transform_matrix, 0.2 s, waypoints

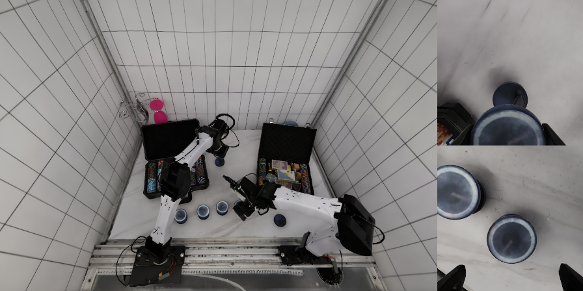R 186 -60 83, 21 19 -96, 68 -73 1, 92. L 463 57 125, 30 -17 -94, -48 -88 1, 61. Camera -122 66 892, 64 -1 -77, -1 -100 0
right matrix: 0.700 0.682 0.211 0.186 0.655 -0.732 0.190 -0.060 0.284 0.005 -0.959 0.083; gripper: 0.092
left matrix: 0.825 -0.481 0.296 0.463 -0.449 -0.877 -0.174 0.057 0.343 0.011 -0.939 0.125; gripper: 0.061

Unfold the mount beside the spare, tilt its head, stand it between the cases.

right matrix: 0.704 0.675 0.219 0.188 0.647 -0.738 0.193 -0.057 0.292 0.006 -0.956 0.084
left matrix: 0.841 -0.474 0.261 0.458 -0.448 -0.881 -0.153 0.060 0.303 0.012 -0.953 0.115; gripper: 0.020
